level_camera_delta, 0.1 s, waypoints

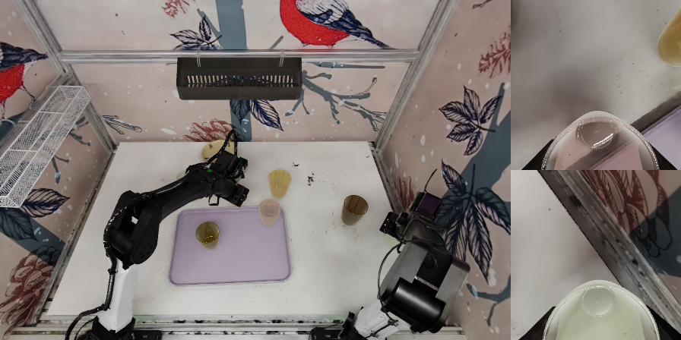R 461 819 415, 28 87 40, 82 0 -58, 72. L -73 820 568, 25 88 41, 85 0 -53, 72. Camera 881, 0 77 64, 100 0 0

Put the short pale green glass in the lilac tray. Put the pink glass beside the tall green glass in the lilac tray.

R474461494500499499474 L500481499499500501473
